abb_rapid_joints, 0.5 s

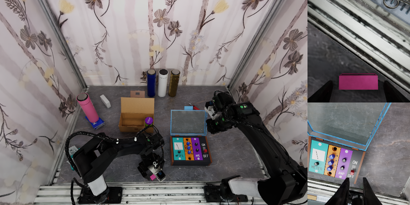R joints 14 76 78 -77 0 -1, 252 -239 211, 23 6 -97, 26 -97 0, 23. L joints -52 98 51 -43 31 91, 97 42 23, -40 -30 -87, -58 81 -1, 82. Camera -116 62 882, 62 -2 -78, -1 -100 1
T_ROB_R: MoveAbsJ [13.7,76.0,77.6,-77.0,0.0,-0.8], vmax, fine, tool0;
T_ROB_R: g_MoveTo 23.2;
T_ROB_L: MoveAbsJ [-51.7,98.3,51.2,-43.1,30.7,91.3], vmax, fine, tool0;
T_ROB_L: g_MoveTo 81.9;

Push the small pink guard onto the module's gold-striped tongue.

T_ROB_R: g_MoveTo 26.9;
T_ROB_L: MoveAbsJ [-51.7,98.7,51.0,-42.8,30.7,90.6], vmax, fine, tool0;
T_ROB_L: g_MoveTo 78.8;
